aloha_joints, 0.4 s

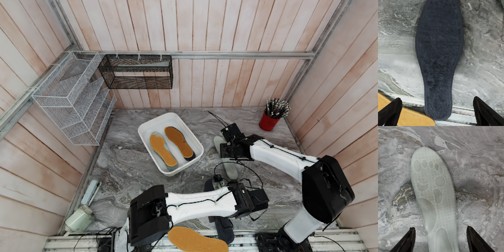R joints 29 100 68 -34 14 25, 372 -147 82, 46 -2 -89, 0 -100 2, 67. L joints -78 118 97 -69 -12 -91, 114 -72 81, 19 4 -98, 22 -98 1, 92. Camera -51 61 801, 63 -1 -77, -2 -100 0
[-1.366, 2.056, 1.693, -1.202, -0.202, -1.580, 0.96, 0.502, 1.750, 1.191, -0.593, 0.248, 0.443, 0.70]

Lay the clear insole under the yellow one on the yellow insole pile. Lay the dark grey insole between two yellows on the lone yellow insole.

[-1.367, 2.058, 1.688, -1.208, -0.203, -1.580, 0.97, 0.489, 1.717, 1.130, -0.539, 0.259, 0.454, 0.70]
